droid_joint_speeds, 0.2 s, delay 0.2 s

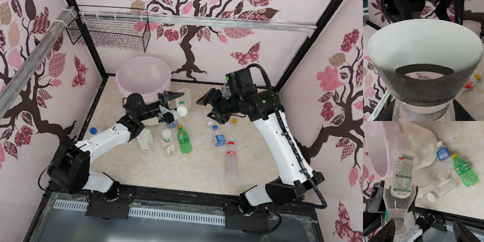R joints 31 85 108 -72 -21 62, 268 -75 368, 34 61 -71, -26 -66 -70, 68. L joints -28 79 49 38 40 56, 314 13 338, 37 -92 9, -42 -25 -87, 57. Camera -156 -14 935, 54 3 -84, 9 -100 2

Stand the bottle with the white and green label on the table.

[0.01, -0.35, -0.61, 0.21, 0.43, -0.33, 0.05, 0.94, -1.13, -0.44, -0.96, 0.53, -0.42, 0.82]
